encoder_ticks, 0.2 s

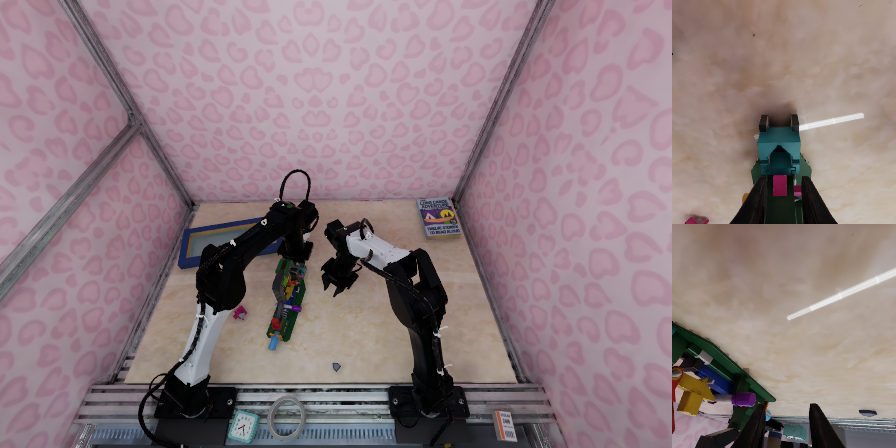R joints 31 117 90 -64 -24 63, 295 -50 70, -23 34 -91, -56 -81 -16, 32. L joints -32 137 126 -79 1 -18, 394 61 71, -4 -1 -100, -23 -97 1, 26. Camera -114 -80 884, 64 1 -77, 0 -100 -2
2397,3380,3072,1323,1780,2766,32,1689,3608,3482,1146,2063,1841,26

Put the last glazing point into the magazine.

2444,3309,2988,1335,1823,2654,32,1724,3607,3509,1160,2096,1881,25
